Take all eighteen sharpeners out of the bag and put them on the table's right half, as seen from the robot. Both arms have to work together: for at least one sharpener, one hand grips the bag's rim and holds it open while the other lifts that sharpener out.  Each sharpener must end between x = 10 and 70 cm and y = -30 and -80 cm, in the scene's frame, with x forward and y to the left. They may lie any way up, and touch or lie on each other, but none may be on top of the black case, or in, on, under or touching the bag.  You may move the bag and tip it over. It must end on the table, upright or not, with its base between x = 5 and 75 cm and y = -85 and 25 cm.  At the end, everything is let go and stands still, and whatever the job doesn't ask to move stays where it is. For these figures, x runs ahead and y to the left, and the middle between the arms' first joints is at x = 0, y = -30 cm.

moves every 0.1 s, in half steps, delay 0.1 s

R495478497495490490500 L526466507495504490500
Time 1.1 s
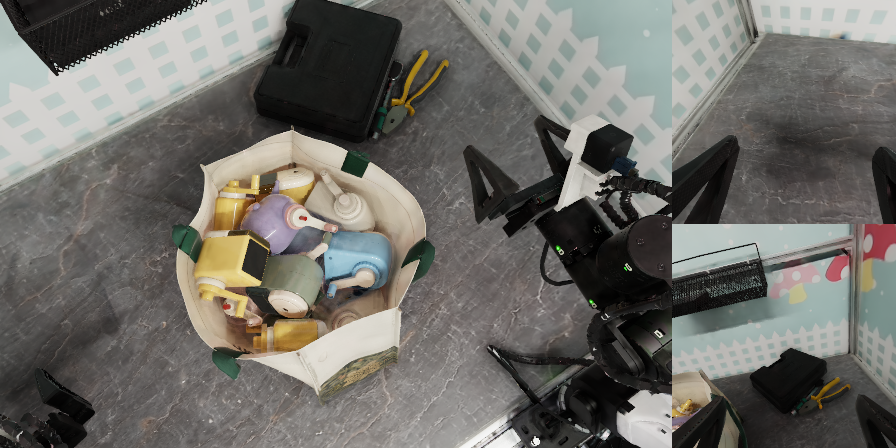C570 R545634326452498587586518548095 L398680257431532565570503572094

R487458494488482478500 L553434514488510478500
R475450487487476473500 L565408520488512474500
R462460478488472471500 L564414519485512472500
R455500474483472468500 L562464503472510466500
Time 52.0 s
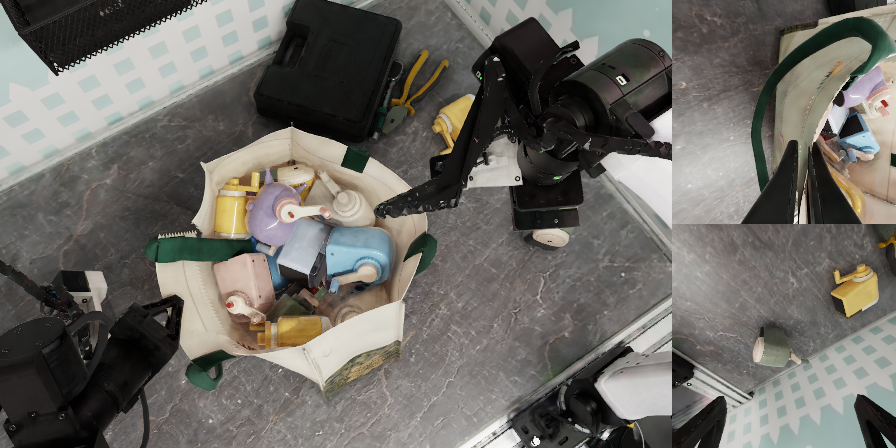C570 R553650320512597523494477597094 L452663285527562574560430538005

R428454495511512531500
R423456499510512532500
R417460500512512534500
R398454497514512537500
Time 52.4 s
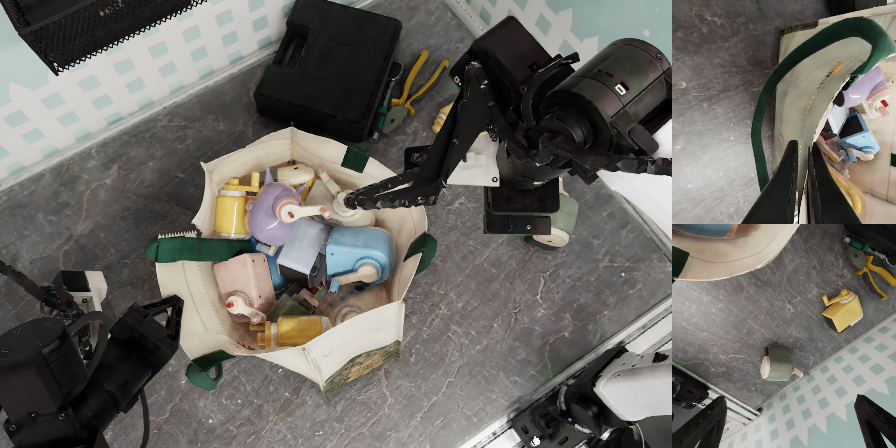C570 R545646317504597525501475597094 L452663285527562574560430538005

R416458502512510534500
R412464504514512535500
R406470502514512537500
R387470499517512541500
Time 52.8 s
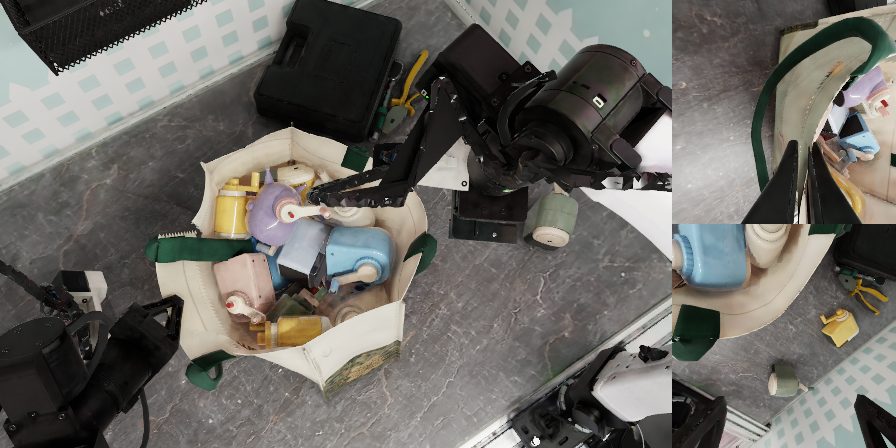C570 R535643315497596527507473596094 L452663285527562574560430538005

R405470508517510537500
R404480513518512540500
R399488514519512541500
R387498507522512544500
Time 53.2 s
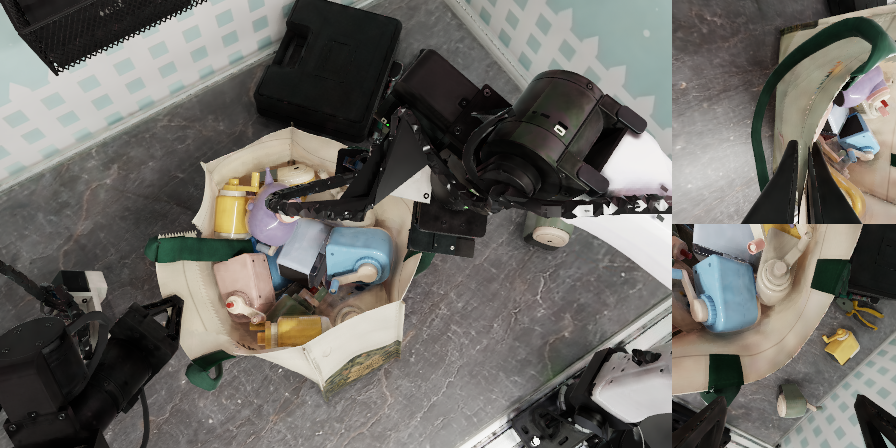C570 R523644312488594531514471595094 L452663285527562574560430538005

R406494510519510538500
R409498516520512539500
R406500521523514543500
R396514515524514544500
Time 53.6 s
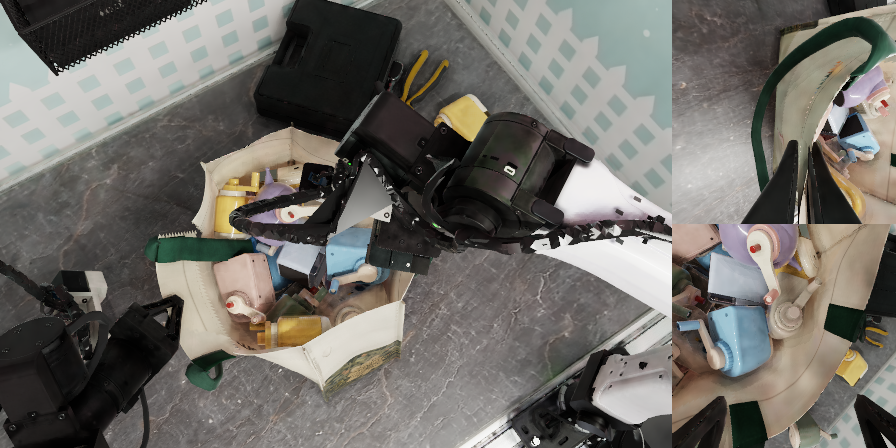C570 R513651310481592534520469593094 L452663285527562574560430538005

R412496515524510541500
R409492521523512545500
R404496525524514548500
R400504520524512548500
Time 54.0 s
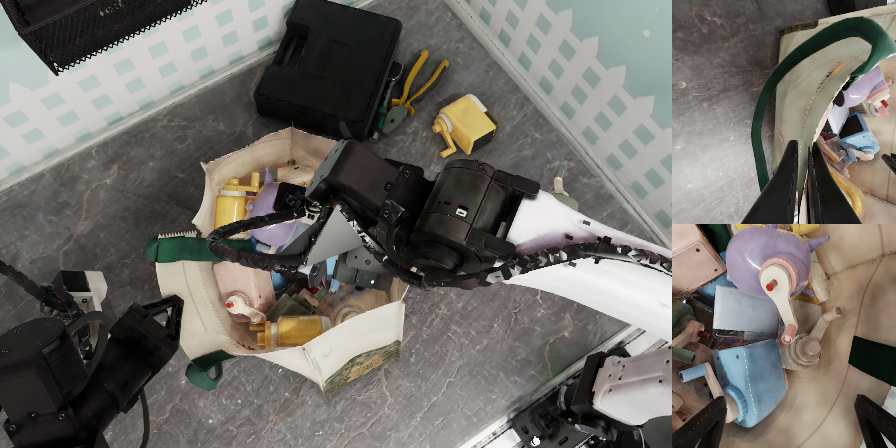C570 R505658309476589539525467591094 L452663285527562574560430538005

R410492519522510544500
R412488523523510543500
R421484524519510541500
R426488520519508538500
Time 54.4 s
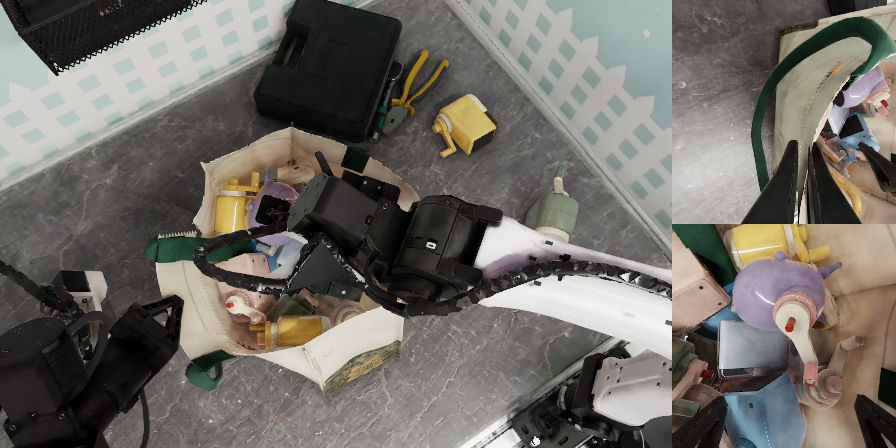C570 R498664309469584545531464588094 L452663285527562574560430538005

R432486518516508534500
R436480519515506533500
R442476518516506531500
R447474516514504530500
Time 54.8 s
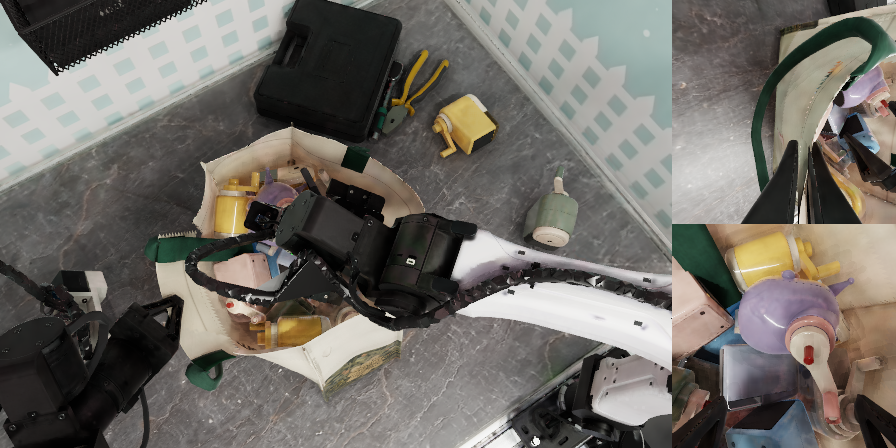C570 R493669309465580549536464586094 L452663285527562574560430538005

R449474513512504529500
R449474513512504526500
R450476511512504526500
R455474512511504524500
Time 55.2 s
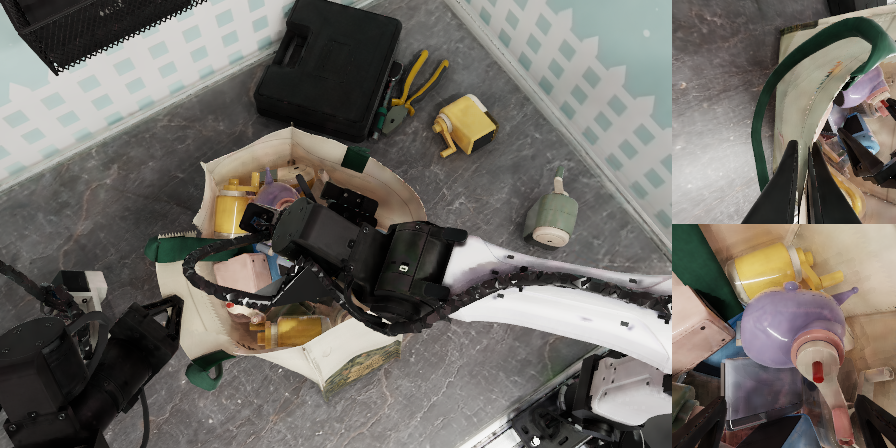C570 R490670310463578550538463585094 L452663285527562574560430538005

R460470510511502524500
R464466513509502523500
R466464512509502523500
R466464512511502521500
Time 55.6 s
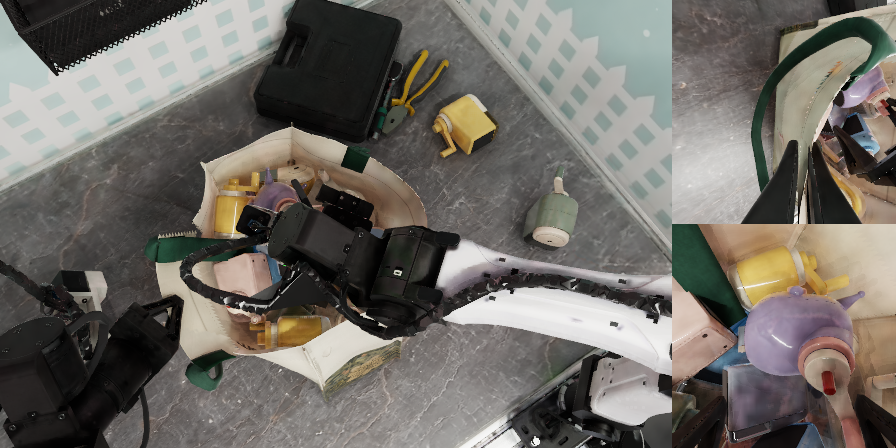C570 R489671310462577551539463585094 L452663285527562574560430538005

R468464510509502520500
R470466510507502519500
R476472508506500516500
R481476507506500513500
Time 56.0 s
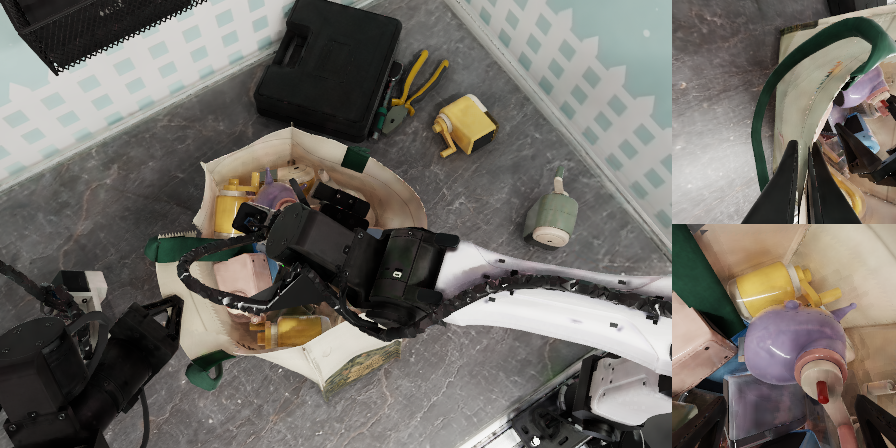C570 R487669310459574553541463584094 L452662285527562574560430538005

R488482504504500509500
R494488501
R498492499
R500494500
